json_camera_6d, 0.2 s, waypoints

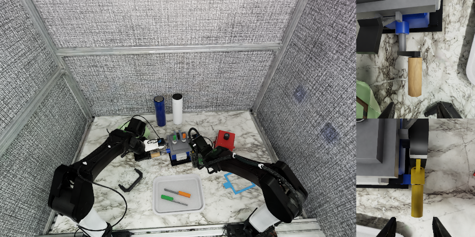R 103 204 883, -12 21 97, 97 -19 16, 40. L -149 174 862, 29 43 86, 24 83 -50, 45. Camera 885, -1 -68 -73
{"right": {"position": [0.103, 0.204, 0.883], "rotation": [-0.222, -0.959, 0.178, 0.968, -0.194, 0.159], "gripper": 0.040}, "left": {"position": [-0.149, 0.174, 0.862], "rotation": [0.926, -0.352, -0.138, 0.242, 0.832, -0.499], "gripper": 0.045}}

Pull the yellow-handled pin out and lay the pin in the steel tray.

{"right": {"position": [0.100, 0.208, 0.906], "rotation": [-0.232, -0.957, 0.176, 0.964, -0.202, 0.171], "gripper": 0.041}, "left": {"position": [-0.133, 0.180, 0.888], "rotation": [0.924, -0.355, -0.145, 0.242, 0.833, -0.497], "gripper": 0.045}}
